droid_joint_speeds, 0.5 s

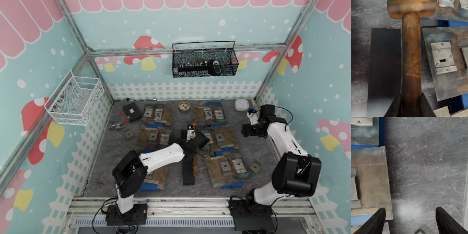R joints -13 90 70 -47 -7 -14, 363 -373 139, 40 1 -92, 2 -100 0, 67. L joints -58 108 79 -29 -23 -50, 308 -50 113, 58 -19 -79, -7 -98 19, 23. Camera -94 45 906, 61 0 -80, -3 -100 -2

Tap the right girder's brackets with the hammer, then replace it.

[0.00, 0.00, 0.00, 0.00, 0.00, 0.00, 0.29, 0.00, 0.00, -0.01, 0.00, 0.00, 0.02, 1.00]
